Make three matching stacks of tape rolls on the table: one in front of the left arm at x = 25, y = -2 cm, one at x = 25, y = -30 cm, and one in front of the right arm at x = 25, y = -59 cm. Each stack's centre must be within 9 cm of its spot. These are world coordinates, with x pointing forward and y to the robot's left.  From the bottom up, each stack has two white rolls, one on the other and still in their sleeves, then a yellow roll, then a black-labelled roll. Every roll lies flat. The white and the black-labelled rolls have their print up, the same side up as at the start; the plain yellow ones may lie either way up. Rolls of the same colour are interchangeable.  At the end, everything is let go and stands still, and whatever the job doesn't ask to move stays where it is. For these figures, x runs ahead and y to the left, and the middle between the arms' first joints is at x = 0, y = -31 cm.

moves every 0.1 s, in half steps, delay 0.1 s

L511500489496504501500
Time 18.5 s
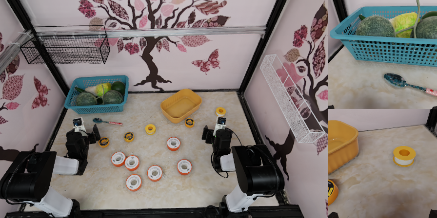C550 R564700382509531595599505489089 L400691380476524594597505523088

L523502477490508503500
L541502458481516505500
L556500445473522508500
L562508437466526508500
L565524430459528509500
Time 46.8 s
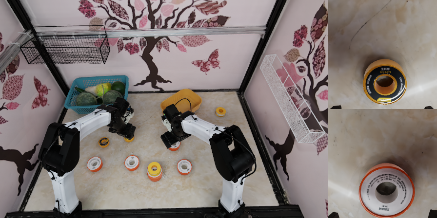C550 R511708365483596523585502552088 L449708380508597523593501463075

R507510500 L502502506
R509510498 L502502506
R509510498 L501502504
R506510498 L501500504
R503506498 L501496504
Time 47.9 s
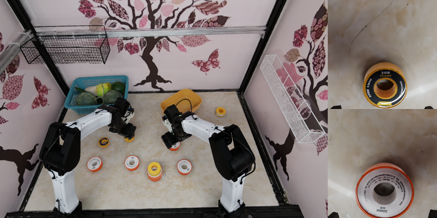C550 R512709365484596522585503552088 L450709381508597524593501463075

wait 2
R499522506 L504518502
R499544508 L507538502
R497556510 L507552502
R496556511 L503562500
R493536513 L499554496
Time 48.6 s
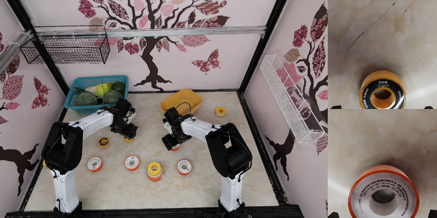C550 R513716365485597521586503552088 L451712382509596525593501463075

R491522515 L498544497
R491512512 L496528495
R495508509 L497522492
R496506505 L494520489
R497504502 L493520488
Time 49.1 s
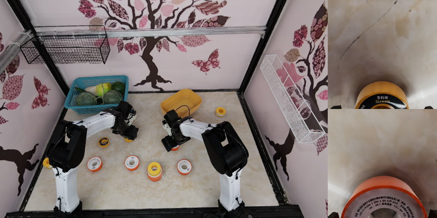C550 R512720366484596522585503552088 L452716383509596526593501463075

R498504501 L493522485
R500504500 L493522485
R500504500499502498492 L495518486496500501490
R500502500499502498492 L497510492497500500490
R500502500500502500495 L499502498500500500494
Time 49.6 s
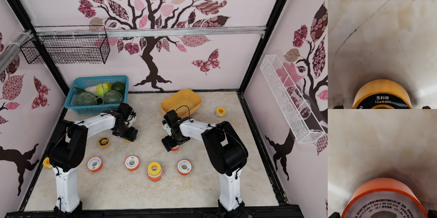C550 R512720366484596522585503552083 L451719381508597524593501463068

hold
R498496501
hold
R498496501500500500481 L500498500500500500481
R498496501500500500481 L500498500500500500481
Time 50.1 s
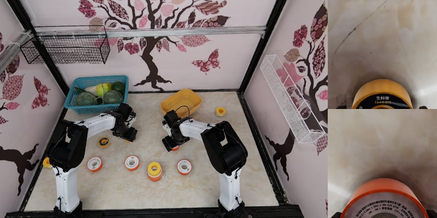C550 R512721366484596522586503552076 L451719381508597524593501463061

R498496501500500500489 L500498500500500500490
R498496501500500500492 L500498500500500500492
R498496501500500500493 L500498500500500500492
R498496501500500500493 L500498500500500500492
R498486501 L500484500
R500476500 L500468497
R509458495501502502490 L509446485500504500490
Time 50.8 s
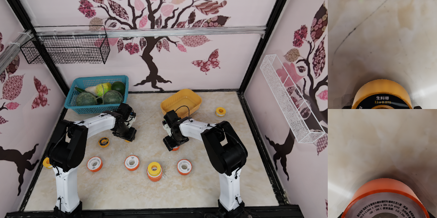C550 R512721366484596521586503552069 L451719381508597524593501463055

R518444491501506502490 L519426473500508500490
R535438483504510502490 L534414459503514498490
R548438481505516504490 L543408451508520497490
R561456471504518502490 L546418445508524497490
R566476462500518500490 L543436434503526498490
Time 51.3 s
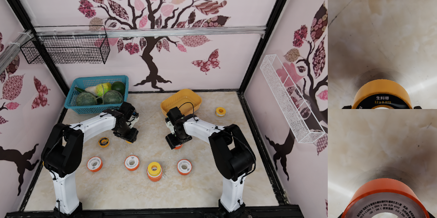C550 R516712364484596523588503547069 L456710375509597522590501457055

R567488459499518498490 L538454425500528500490
R566488462500518500490 L539458422500528500490
R566486464502518499490 L540456424502528499490
R567486466503520500490 L541450425502528499490
R564486466504518499490 L541450428502528496490
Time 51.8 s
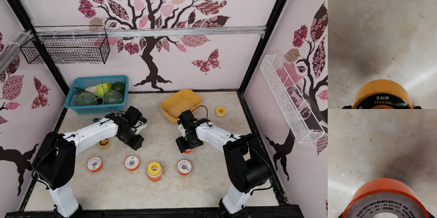C550 R528710357487596523593504537069 L465703361512597521582502442055

R566490464503518498490 L539452427500528497490
R566490464503518498504 L538454425500526497490
R567490466502518499490 L540456424500526497490
R568492463502518499493 L539456422500528497490
R566492462502518499493 L537456424499526498490
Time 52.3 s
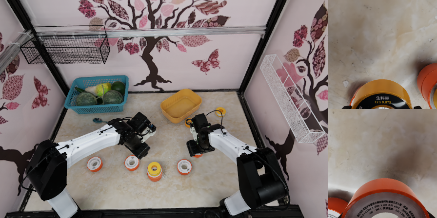C550 R540708351490596525597504525069 L475697348516597519570502429055

R562498460500516497493 L535458425499526498490
R558502463500512497490 L533458432500524497490
R544504471500508497490 L528458451502518496490
R533510477 L526462462502512493490
R524514482502502499490 L526468472502510493490
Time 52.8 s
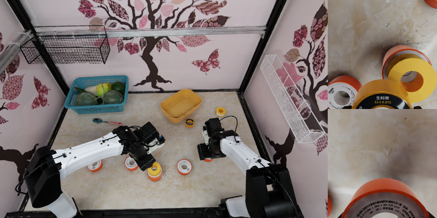C550 R551708345493596526599504513069 L482694335517598514558502419055

R522516486 L526472475504508492490
R518514491 L526472478504506492490
R512508499506498501490 L522472483504502492490
R507506502507498500490 L517478492504500492490
R504508505507498500490 L514484499504500492490
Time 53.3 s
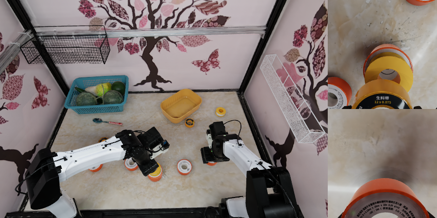C550 R554711342494597524599503510069 L485694329517598513554501416055

R502510503507498500490 L514490505504500492490
R502512503504498499490 L514494505504500492490
R502510503 L512498503504500495490
R501508504 L508498501
R501508502 L504498499
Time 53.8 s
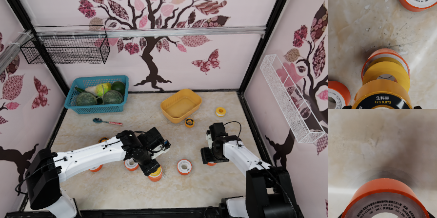C550 R554712342494596526599503510069 L487694330519597514554501416055

R502508499
R502508499
R502508499502498499504
R502506499502496499490
R500502500502498499493
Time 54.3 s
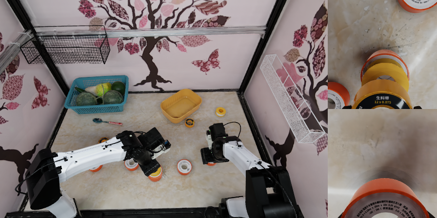C550 R554713342494596526599503510069 L487694330520597514554501416055

R501500502503498500493
R501498502501498502493
hold
hold
hold
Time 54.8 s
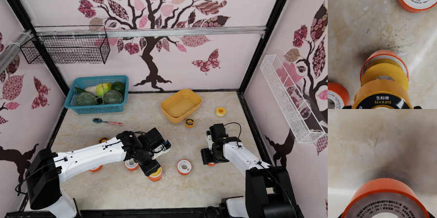C550 R555714342494596527599503512069 L487694330520597514554501416055

hold
R497510500 L506512501
R497522500 L510528503
R497530500 L511534504
R496534501 L512536509
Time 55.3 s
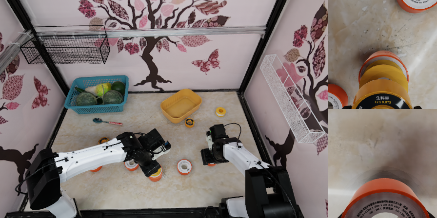C550 R555715342494596527599503512069 L488695329521597515554501416055

R495526504 L512530509
R495520506 L509528508
R496512505 L506522505
R497510502 L502518503
R497508500 L501516502
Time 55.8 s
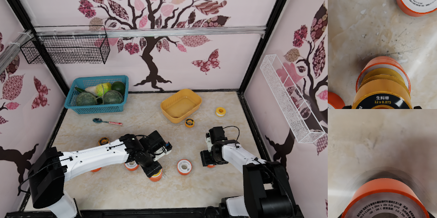C550 R555719343494596527599503512069 L489698330522596515554501416055

R497508500 L500516500
R496508498 L501514502
R498508497 L501514502
R498506497 L500512500
R499504498 L500506500
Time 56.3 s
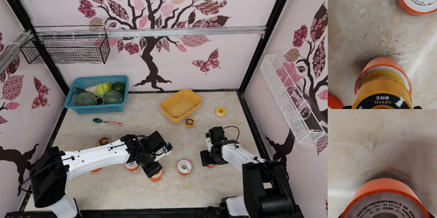C550 R555719343494596527599503512069 L489700330521597515554501416055

R499502498500502500520 L500504500500500500520
R499502498500502500520 L500504500500500500520
R500500500500502500514 L500504500500500500514
hold
hold
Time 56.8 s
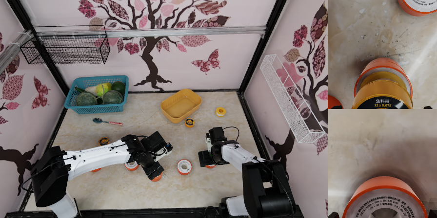C550 R555720343494596527599503511088 L489701331521597515554501416074

hold
R500488500 L498484501
R500474500 L500468500
R500452500499494498500 L497442502500496500500
R498428504502490499500 L498416504502494499500
R484418502504480499500 L475420514500488497500
R471424489502472499500 L448436517502482499500
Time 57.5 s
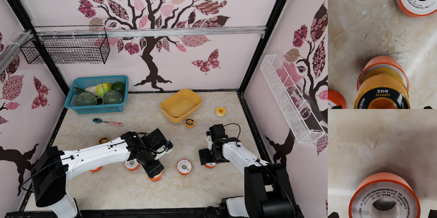C550 R555714343494596528599503512088 L490695331520597514555501417074

R451446472497466500500 L422464520500478500514
R439460466494464499500 L412482527502476499514
R433472466494464499500 L411502526500478500508
R432476471497466500500 L418512525502478499500
R430478475500468500500 L426512529505480496500
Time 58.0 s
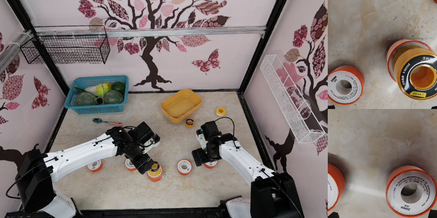C550 R545706339489596525595503532088 L476693335516597515567501425087

R430478478501468502500 L432510532506482495500
R433482481503470500500 L438510535508482494500
R438486485503474500500 L447512533508484494500
R453490491503482500500 L462508526508490494500
R465498497501488502500 L480510523508494494500
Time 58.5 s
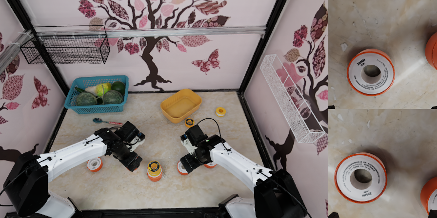C550 R531705334484596521585503553088 L461700339512598516577501436087

R470500503503494500500 L493510520510498493500
R471502505504494502500 L496512518508498494500
R472502506504494502500 L497512515506498495500
R479500509505496504500 L498506517506498495500
R486504508 L500508513505498496500
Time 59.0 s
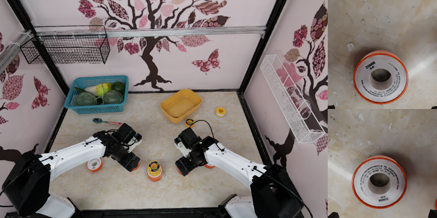C550 R526707332482597519582503557088 L459705341513597519579501439087

R490508507 L499512511
R494514505 L499514511
R497518502 L500516510
R497514502 L499512508
R497508502 L499506508
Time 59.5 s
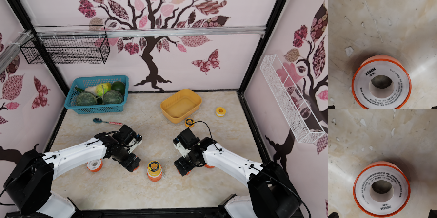C550 R525709333481596520582504558088 L459708342514597520579501439087

R497504502 L498500507
L498498507
L496498505
L496498505
L496498505
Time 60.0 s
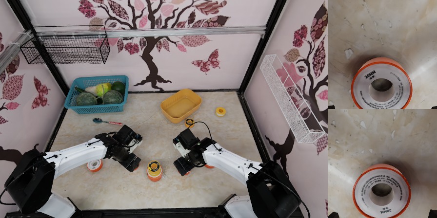C550 R525709333481596521582504558088 L459708342514597520579501439087

L498498504
hold
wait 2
R497520502 L502518503
R494544505 L505538504
R492554506 L506550505
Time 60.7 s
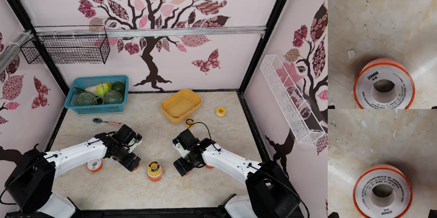C550 R524711333481596520581504558088 L459709343514597521580501439087

R493548510 L505552504
R491528517505502504500 L508536507
R489518519508502504500 L509524508
R491508515505502504500 L508514507
R496504511 L505508504
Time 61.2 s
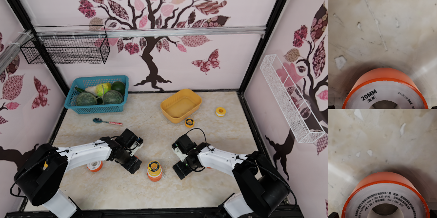C550 R524720333482597519581504558088 L459717343514597520580501439087

R496500508 L503506500
R499500506 L503504498
R501500504 L500506497
L499504496
R501500502502500499492 L500504497500502500492
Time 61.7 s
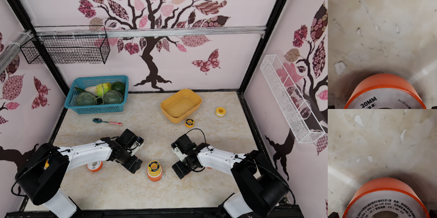C550 R523720334481596520581504558088 L460718344515597521580501439087

R501500502502500499492 L500502497500502500492
R501500502502500499495
hold
hold
hold
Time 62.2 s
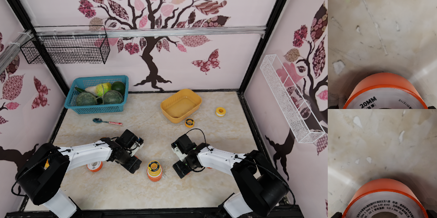C550 R523720334481596521581503558081 L460718344514597521579501439080

R500500500500500500481 L502498499500500500481
R500500500500500500481 L502498499500500500481
R500500500500500500489 L500498500500500500489
R500500500500500500493 L500498500500498500492
R500500500500500500493 L500498500500498500493
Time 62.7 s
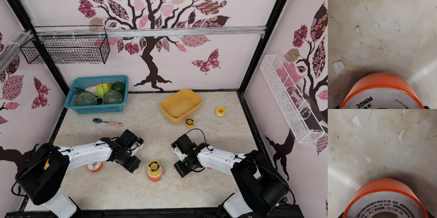C550 R524720334482596521581503558068 L460718344514597521579501439069

R500500500500500500493 L500498500500500500493
R500490500 L498486501
R500480500500500500504 L498472501
R507462500500504500500 L484452499500494500490
R514446502500508500500 L473432498502490499490
R527434509501516502500 L454428500503480498490
R537434512502522503500 L440432504505474496490
R553446513500528500500 L429450499502468499490
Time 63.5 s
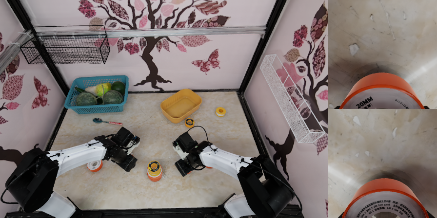C550 R525715334482596521583503555068 L455712343513597521582501443068

R559456508499528498500 L421464493500466500490
R562460508499528498500 L418476485498466501504
R563462510500528500500 L415480482498466501500
R561462511503528500500 L418480485500466503490
R560462512504526502500 L417478488500466503490
